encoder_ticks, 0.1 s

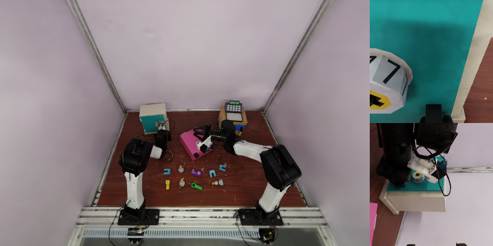R joints 27 103 58 33 -46 -94, 386 11 196, 31 94 -13, 12 10 99, 31. L joints -16 117 50 48 -21 -7, 506 222 64, 94 10 -32, 11 -99 0, 12. Camera -112 59 873, 64 1 -77, 0 -100 -2
2357,3215,2711,2427,1524,977,31,1867,3380,2619,2594,1809,1970,12

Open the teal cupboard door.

2357,3215,2711,2427,1524,977,32,1918,3308,2495,2638,2036,2056,0
